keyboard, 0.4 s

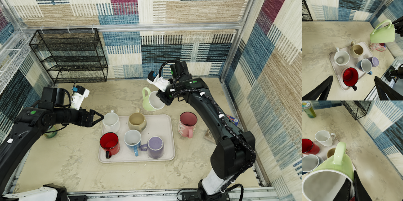R 25 616 542, -52 71 48, 52 -18 83, 7. L -251 625 432, 56 68 46, 82 -37 -44, 93. Camera 870, -1 77 63, 100 2 0

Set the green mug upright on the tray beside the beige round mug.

R> d29 f21 s4 k20 e25 l8 x7 L> a21 f14 s13 i6 e2 j8
